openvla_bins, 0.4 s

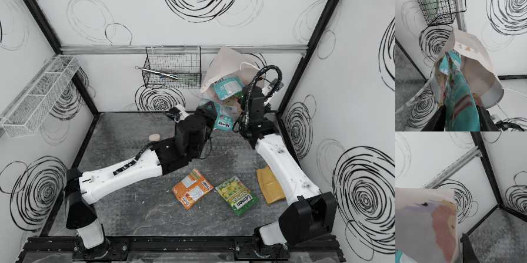R 229 -143 734, 40 -60 69, 76 64 11, 4. L 41 -76 661, 31 -70 64, 14 -63 -76, 38. Camera 879, 0 -64 -77

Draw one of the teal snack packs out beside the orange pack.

128 128 128 128 128 128 4 128 128 128 128 128 128 102
